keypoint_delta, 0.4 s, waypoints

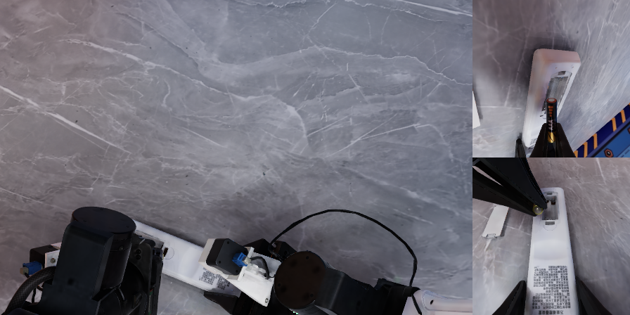R -17 752 97, -76 59 28, 37 4 93, 48. L -103 716 113, 26 86 45, 10 -49 87, 9. Camera 768, 0 95 32, 100 0 0

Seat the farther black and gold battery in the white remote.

R500500500516502541484498459 L504495505509495498510488515
